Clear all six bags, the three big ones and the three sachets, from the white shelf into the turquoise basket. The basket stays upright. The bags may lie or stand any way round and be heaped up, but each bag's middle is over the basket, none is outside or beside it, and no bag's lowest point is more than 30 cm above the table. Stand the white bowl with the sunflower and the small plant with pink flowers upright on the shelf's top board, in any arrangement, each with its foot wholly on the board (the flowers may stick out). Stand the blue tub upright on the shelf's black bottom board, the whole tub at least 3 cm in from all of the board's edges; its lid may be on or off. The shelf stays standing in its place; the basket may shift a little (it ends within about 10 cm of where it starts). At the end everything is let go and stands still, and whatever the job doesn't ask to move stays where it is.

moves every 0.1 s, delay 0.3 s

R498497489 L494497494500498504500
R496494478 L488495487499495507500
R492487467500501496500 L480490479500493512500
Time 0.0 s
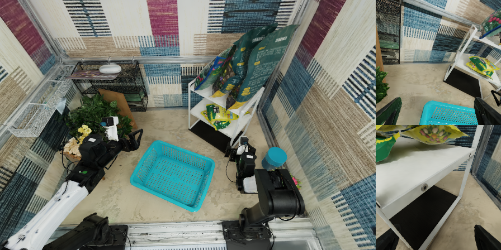C552 R564693373508522597600499492094 L440646361541519589589468466094

R488484462499501492500 L475483474501491515500
R489488464497502489500 L475481475502491516500
R491495465493504484500 L472482473501489518500
R491502465489506479500 L468486471499488520500
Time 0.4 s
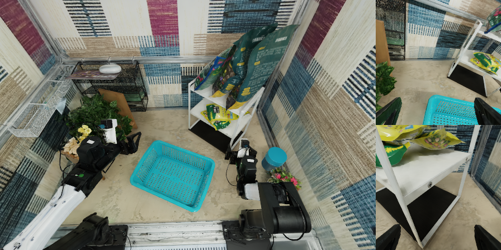C552 R560686365507517598600498493094 L436646356535524590592475471094

R495509471487506481500 L472490476498489518500
R498512483485508479493 L468489475498488519500
R498510494485509476493 L466491473498487521500
R497505499488507480500 L470492477498489518500
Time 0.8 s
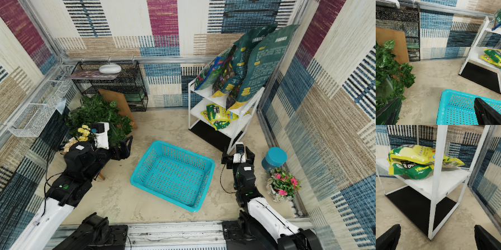C552 R553678355506513599599485496094 L429640348523527593597490479094

R495497503491507479493 L464492477499488519500
R494493506492507479493 L458493478499487520500
R493490507495505483500 L464495482499489517500
R492489508495505482494 L461495482499488518500
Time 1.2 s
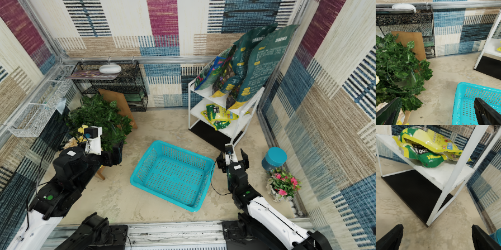C552 R550681354514524596594465495084 L422638341510531595599505488094

R493491507494505480494 L459495482499488520500
R492489507495504483500 L463494484499490517500
R491488508494504482493 L462493482500490518500
R490489507493505480494 L462493482500491519500
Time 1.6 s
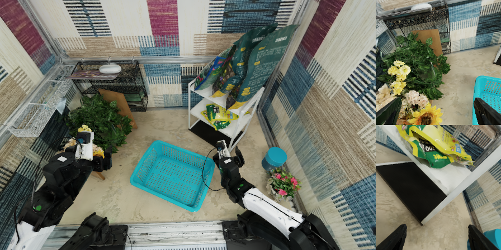C552 R545680357521528594586448497076 L411638336493533594597522499094

R491492506494504483500 L471493485500494516500
R490492506494504481494 L479496488499496514500
R490491506493504478494 L486499492498499512500
R484489510491504475490 L491500494499501509500
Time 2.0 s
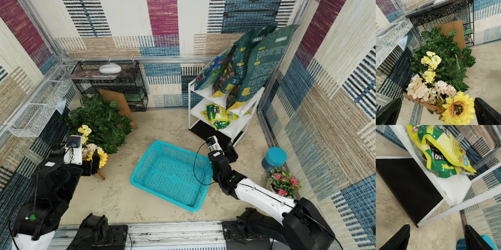C552 R539677361527529592575434500069 L396637330472530591591540515094

R483487511491504474493 L495500495499501506500
R485488509490504473490 L504499499500504503500
R485489508489504472494 L505498500501504501500
R485489507489504471491 L504498500
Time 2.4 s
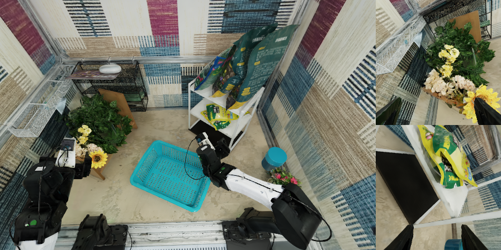C552 R533674365533530590562421504058 L392637328466530589587547517094

R485489507489504470494 L503498500
R488491508489504470491 L502498500
R490491510489503470494
R501495514492503476495
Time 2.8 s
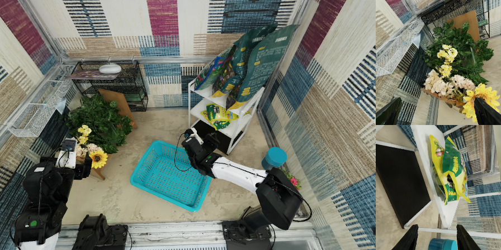C552 R524671370542529586539409512046 L393637328470530591587548514094

R509498516494502482500
R515500516496502487500
R514499517499502491500
R508500512500501494500
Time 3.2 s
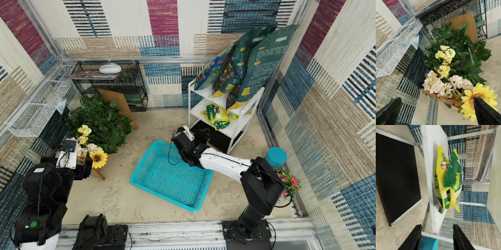C552 R522670375548527583520404520040 L394637328470530591587548513094

R504503509499500496500
R504505508499500497500
R506506508
R507506508
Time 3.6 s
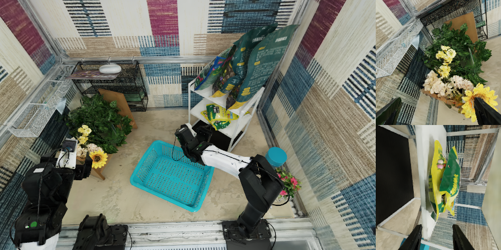C552 R525669379550525583516403519040 L394637328470529591587548513094

R506507508
R506508508
R504508506
R503507503
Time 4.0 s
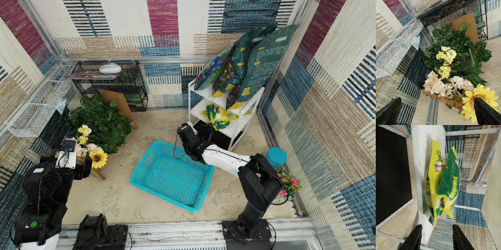C552 R527669382551525583516403519040 L394637328470529591587548514094

R501506501
R501506500
R501506500
R502506500
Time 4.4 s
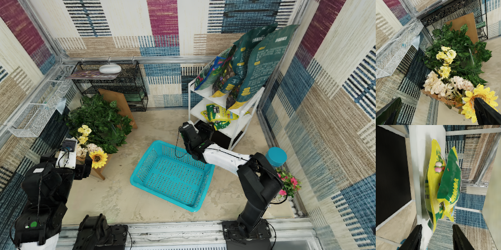C552 R527670383550525583516403519040 L394637328470529591587548514094

R502505500
R502504500
hold
hold
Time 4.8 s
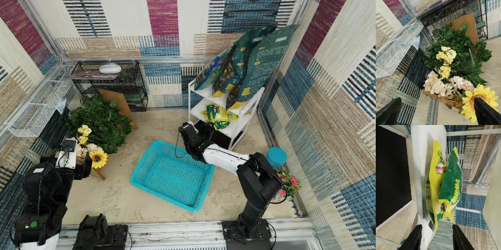C552 R527671383551525583515403520040 L394637328470529591587548514094

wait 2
R502500503
R505501507
R507502511
R506502512
R502501509
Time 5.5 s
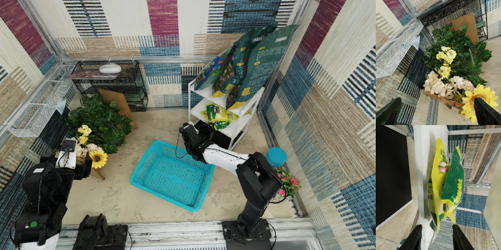C552 R528671384551525582514403520040 L394637328470529591587548514094

R501500508
R501500508
R502500508
R503500509
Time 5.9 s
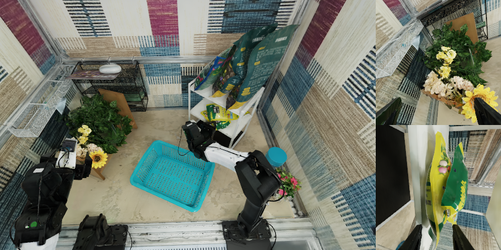C552 R531672387552525582514403521040 L394637328470529591587548514094

R502500509
R502500509
R501501507
R500501506
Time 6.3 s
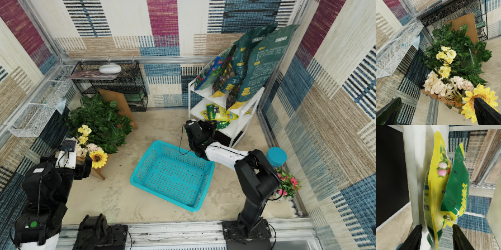C552 R532672389552525582514403520040 L394637328470529591587548514094

R500500505
R500500504
R500500504
R500499503
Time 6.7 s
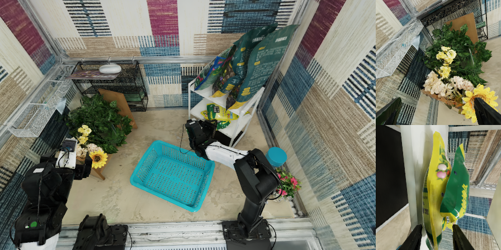C552 R532673390552524582514403520040 L394637328470529591587548514094

R500499503
R500499503
R500499503
R500499502
R500499502
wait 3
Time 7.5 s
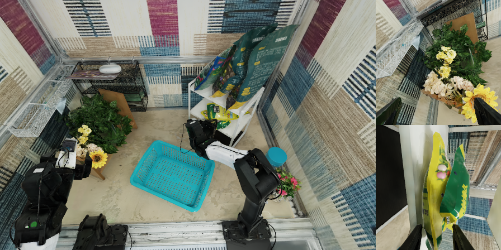C552 R532673390551525582514403520040 L394637328470529591587548514094

hold
hold
R500500500500499500460
R500500500500499500460
R500499499500499500480
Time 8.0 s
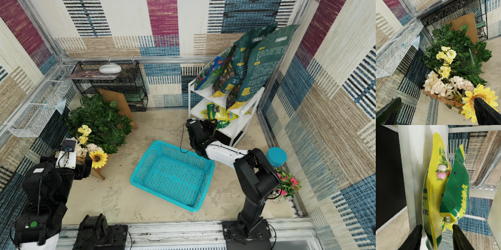C552 R532673391551525582514403520040 L394637328470529591587548514094

R500498498501500499483
R500498498501500499483
R500498498501500499483
R500498498
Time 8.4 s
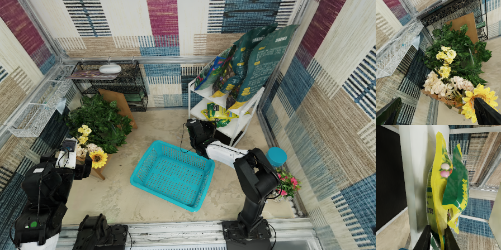C552 R532673391550526583515403521018 L394637328470529591587548514094

R500499498
R500498498
R500498498
R500498498
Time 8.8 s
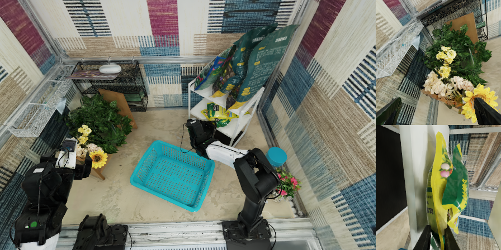C552 R532673391550525583514403521018 L394637328470529591587548514094

R501498498
R502498498
R502498498
R502498499
R502498499
R502498498
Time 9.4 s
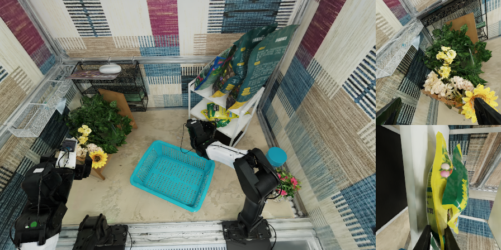C552 R532673391550525583514403520018 L394637328470529591587548514094

R501498499
R502498499
R495497491502501499490
R489496483503501498490
R481494475505501497490
R476492471507500496490
R468490472508498497490
R462488474509497499490
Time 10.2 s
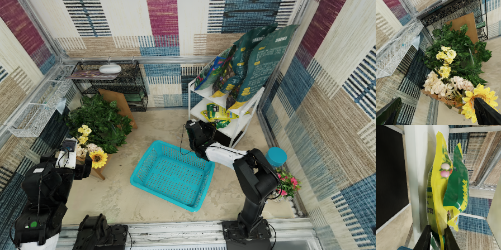C552 R531674388552522583511403519017 L394637328470529591587548514094

R469487483508497501490
R467486487508498502490
R468486489509499503490
R468486490510501503490
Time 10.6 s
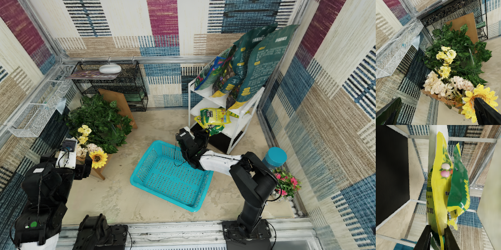C552 R519674378547517586504402517017 L394637328470529591587548514094

R461485489510499504490
R457482489511498505490
R461480490511499506490
R462482485510497507490
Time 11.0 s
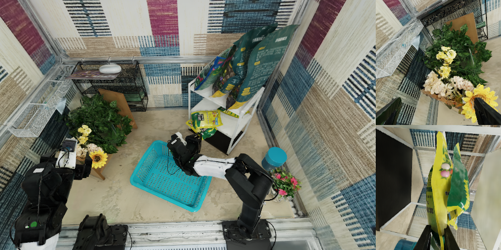C552 R510675373544514589499401516017 L394637328470529591587548514094

R463484481508495507490
R466485480507495507490
R469489475505492507490
R473493470503489507490
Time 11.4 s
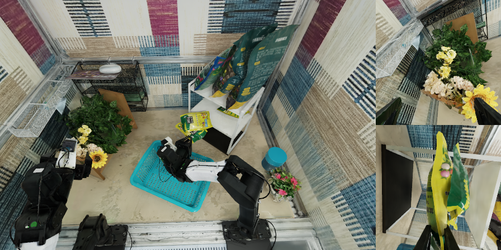C552 R499673368537510592498401512017 L394637328470529591587548514094

R478495471502489507490
R480494467501487508490
R479490466501485511490
R480488467500486512490
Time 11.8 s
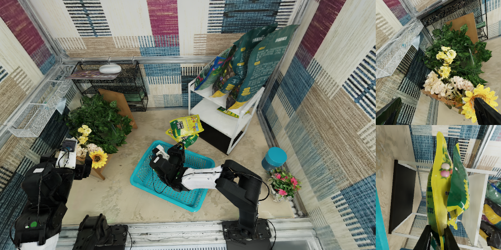C552 R490676358525511596493401513017 L394637328470529591587548514094

R478490465499484511490
R477493465498484511490
R480495467498485510490
R479496465497484509490
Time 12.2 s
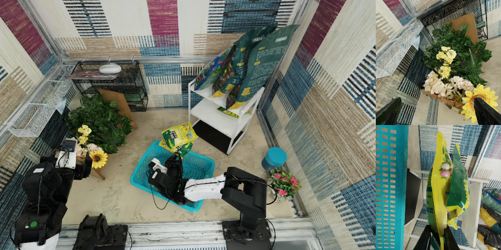C552 R485676347510513599493401514017 L394637328470529591587548514094

R478496464497483509490
R479494466497484510490
R477498470492485509490
R477501474487485508490
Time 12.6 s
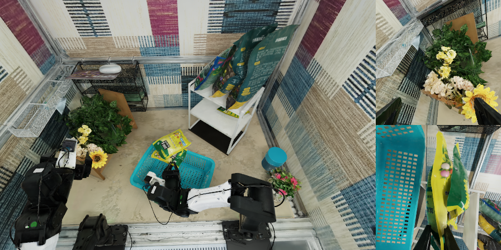C552 R480679335493517598490402517017 L394637328470529591587548514094

R480506485482488506490
R481507495478491505490
R481507502475494504490
R483509506474495503490
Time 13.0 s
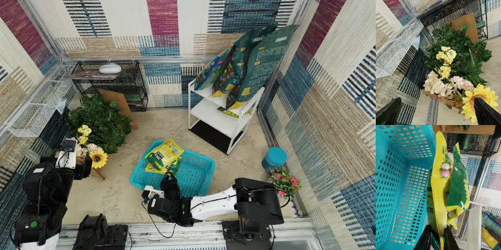C552 R476684327478528593484404525017 L394637328470529591587548514094

R485512507474495501490
R485515504474495500490
R485510501481496501490
R485509497484497502490
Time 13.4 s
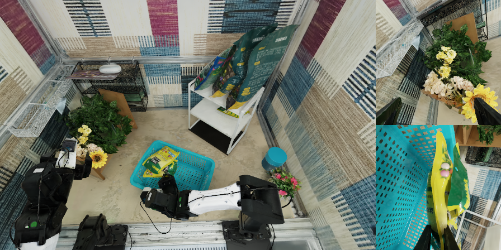C552 R473689328474551582479414547017 L394637328470529591587548514094

R486509495487498502490
R486508496488499503490
R485506498489500504490
R486503500492501504490
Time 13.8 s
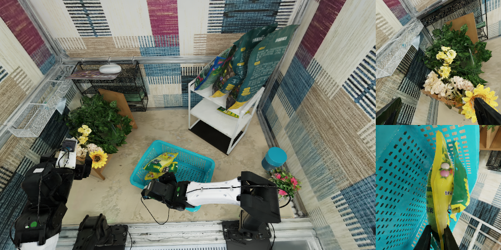C552 R473694328475567570472426561017 L394637328470529591587548514094

R486504499492500504490
R487505498492500503490
R487505498491501503490
R487504499492501503490
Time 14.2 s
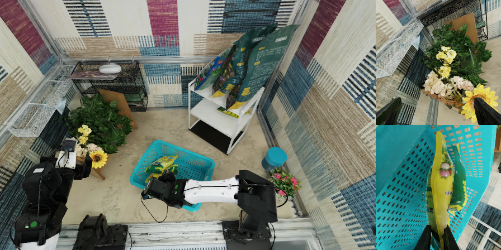C552 R473696327476571566471430565017 L394637328470529591587548514094

R487501500494501504490
R488500500496501505490
R487498501497501505490
R487497501498501505490
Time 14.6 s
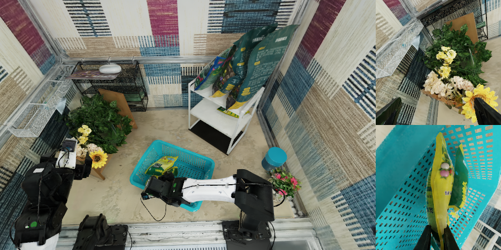C552 R473699326478576562470435569017 L394637328470529591587548514094

R487497501498501505490
R487497501498501505490
R488497502498501505490
R490496501499500504490
